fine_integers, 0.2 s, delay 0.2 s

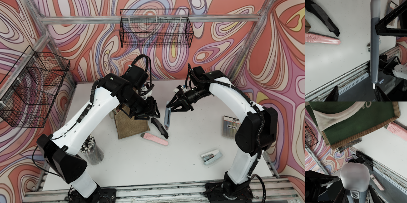R 312 -57 247, -16 84 -52, -25 -54 -80, 29. L 249 27 280, 2 -54 -84, -15 -84 53, 49. Camera -110 46 827, 62 -3 -78, -5 -100 0
31186,-5697,24652,-21265,1749,3237,2929,24875,2671,27985,25709,-1845,846,4934

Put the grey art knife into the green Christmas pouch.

31277,-5666,24335,-21282,1808,3334,1871,23283,1097,28755,25100,-2018,1035,5032
